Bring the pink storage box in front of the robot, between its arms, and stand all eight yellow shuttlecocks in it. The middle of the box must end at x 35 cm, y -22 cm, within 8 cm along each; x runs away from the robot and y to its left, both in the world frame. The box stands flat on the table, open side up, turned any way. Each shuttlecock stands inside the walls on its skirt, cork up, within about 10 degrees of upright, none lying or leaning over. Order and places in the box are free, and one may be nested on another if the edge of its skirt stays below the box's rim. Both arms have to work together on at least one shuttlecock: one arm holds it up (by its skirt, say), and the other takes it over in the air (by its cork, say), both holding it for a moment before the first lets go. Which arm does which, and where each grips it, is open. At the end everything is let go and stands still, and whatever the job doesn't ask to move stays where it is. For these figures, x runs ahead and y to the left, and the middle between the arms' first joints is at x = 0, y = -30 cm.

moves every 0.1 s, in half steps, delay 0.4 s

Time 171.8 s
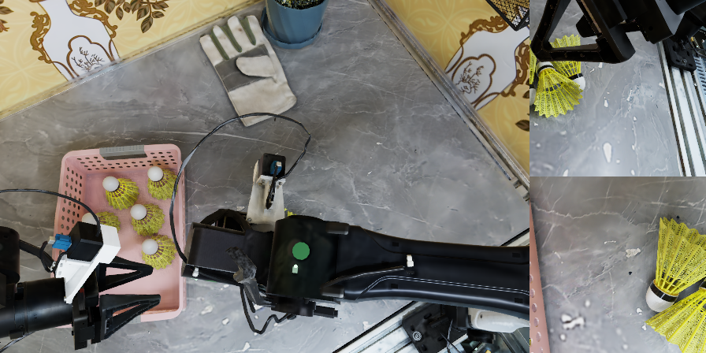C571 R496650280482590540596524488073 L466635255588542521540457419046

R543520484464546478500 L492514473493500501500
R541516483472534480500 L493514478493500501500
R541516483472534480500 L496514478492500502500
R539514482470538479500 L496512478492500502500
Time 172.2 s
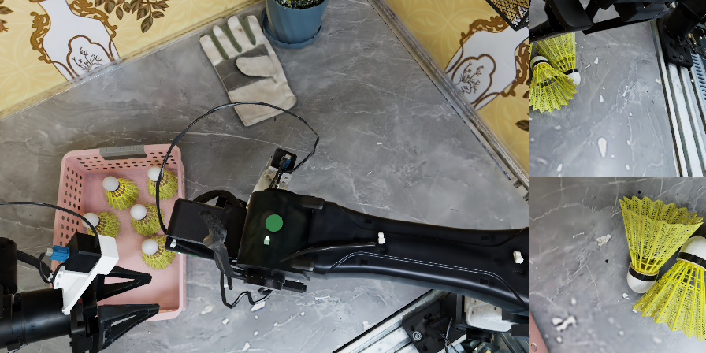C571 R497650280493596528592517464079 L466635252588543522540458419046

R533514486474530481500 L495512479492500502500
R533514488482520483500 L494512486493500501500
R534512487489512483500 L495512488493500501500
R529510488492506485500 L495512488490500502500
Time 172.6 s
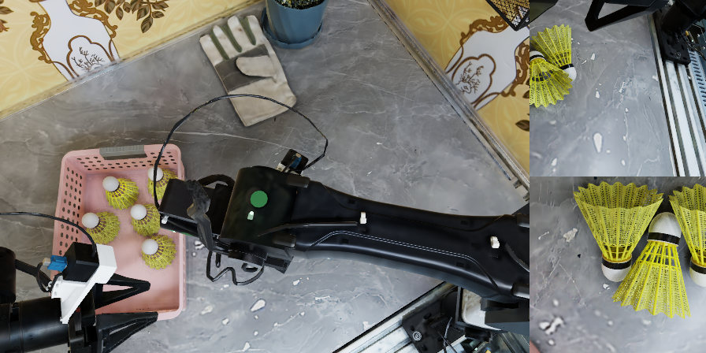C571 R499651279499599516584509447081 L466636250588543522540458419046

R527510492494504486500 L494512490490500502500
R526510494494504486500 L496510491490500502500
R522508493495504488500 L497510494493500501500
R515506497496502491500 L498508495494500499500
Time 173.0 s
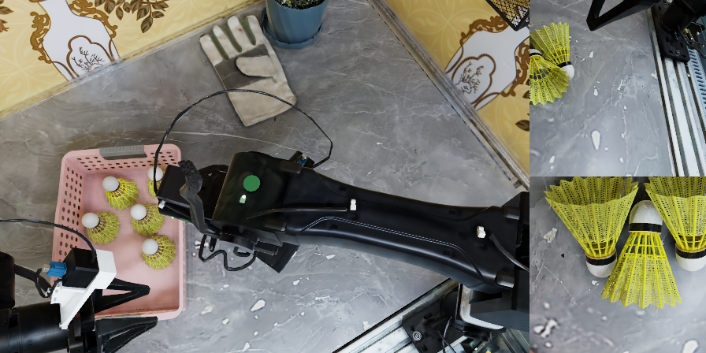C571 R500651278502599510580505441081 L466636249588543522540458419046

R510502498 L497506496
R504500500 L498504499
L499504502
L501504503
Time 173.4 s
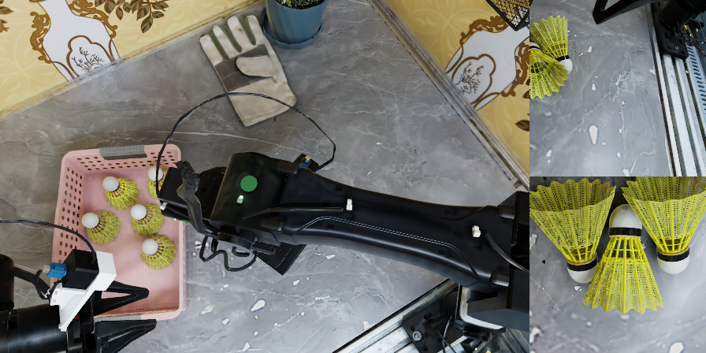C571 R503653277507599507580499440081 L465636248587544521541456420046

L501504503
L501504503
hold
hold
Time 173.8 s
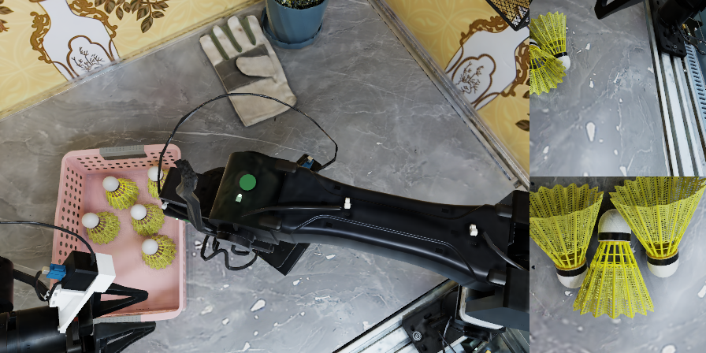C571 R503653277508599507579498439081 L465636248588544520541456420046

hold
hold
hold
R489526494
R482550488502502501500
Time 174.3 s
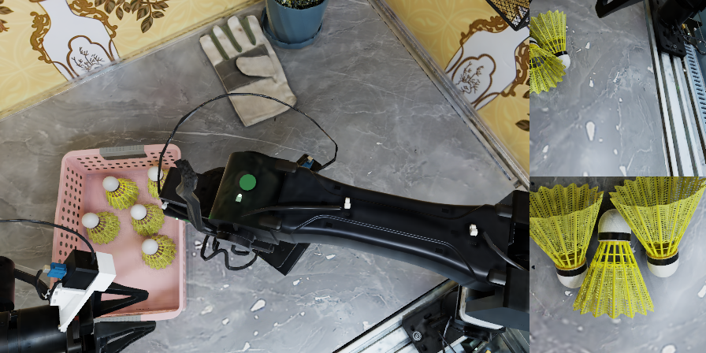C571 R503653277508599507579498439081 L465637248588544520541455421046

R476576481502504501505
R472590476501504498505
R471592478
R472582485
R482564491502504505500
R488552496502502505500
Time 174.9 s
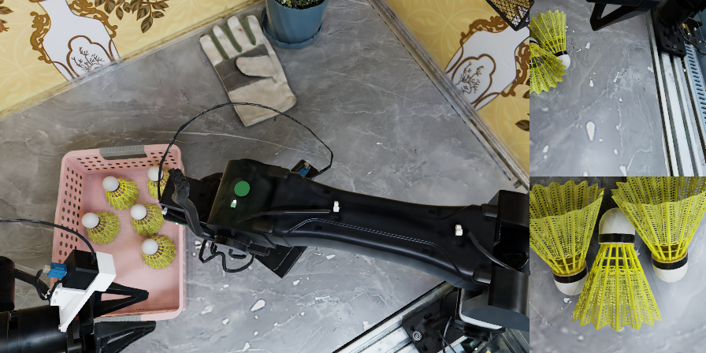C571 R502659276509599507578497438084 L465637248588544520541455420046

R492546498
R496542498
R500540500
R502536501
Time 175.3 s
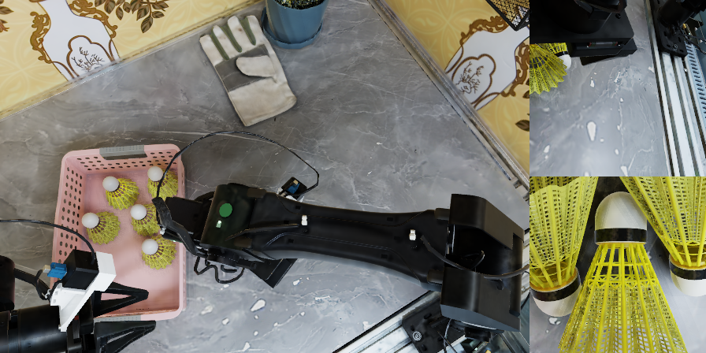C571 R500671275509599507578497437085 L465637248588544520541455420046

R504534502
R504532500
R506532501
R507532504
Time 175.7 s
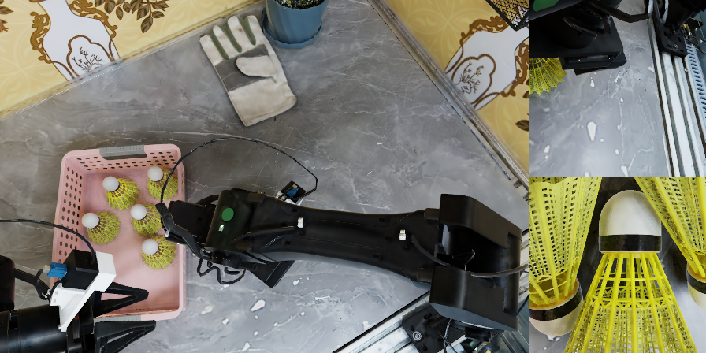C571 R499675275508599507578498437085 L465637248588544520541455420046

R507526504
R508520502
R507516499
R507514499
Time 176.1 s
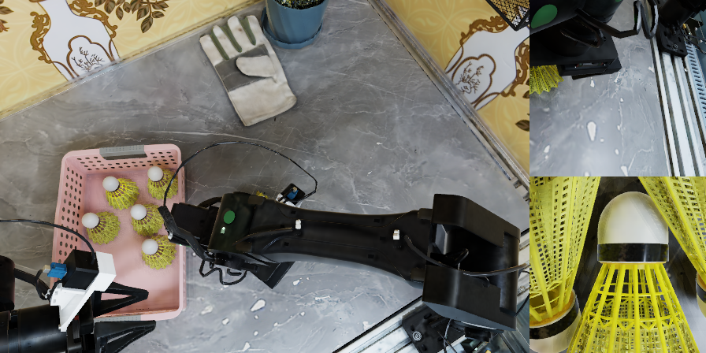C571 R499678275508599507578499437085 L465637248588544520541455420046

R507514499
R507514499
R507512499
R504508500
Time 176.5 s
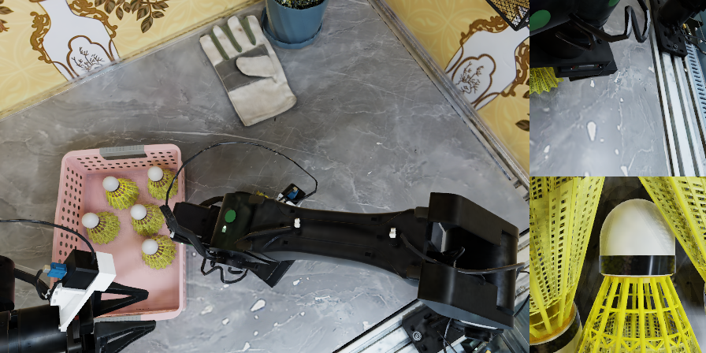C571 R499679275507599507577499437085 L465637248588544520541455420046

R502504501
hold
hold
hold
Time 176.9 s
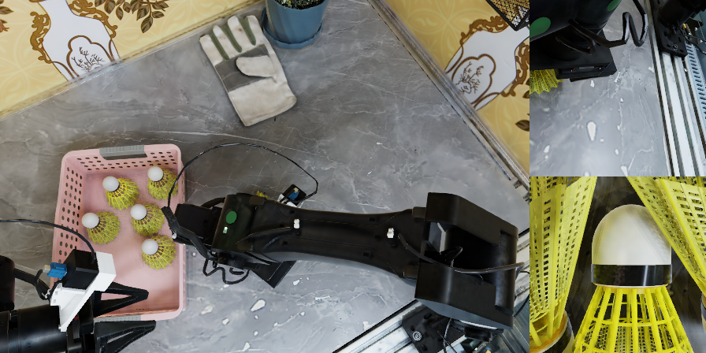C571 R500680275508599507578498437085 L465637248588544520541455420046

R500500500500500500495
R500500500500500500495
R501500498500500500490
R500500500500502500490
R500500500500500500490
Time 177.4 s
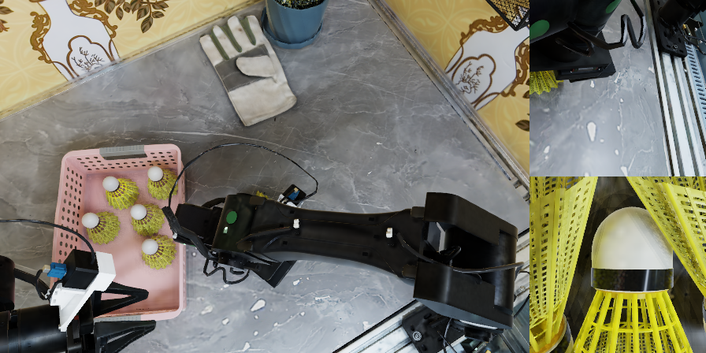C571 R500681275508599507578498437084 L465637248588544520541455420046

R500500500500500500490
R500500500500500500490
R500500500500500500490
R500500500500500500490
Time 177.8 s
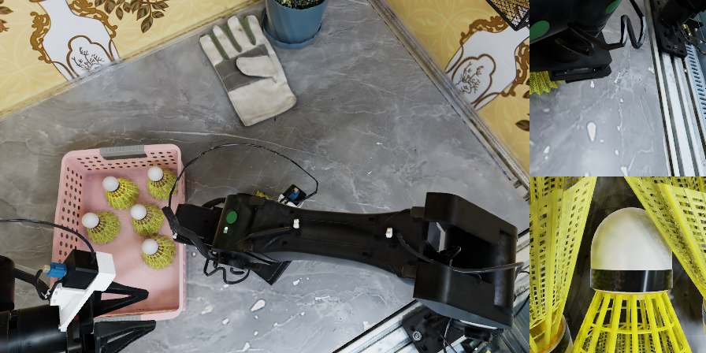C571 R500681275508599507578498437071 L465637248588544520541455420046

R500500500500500500495
R500500500500500500495
R500500500500500500495
R500500500500500500505
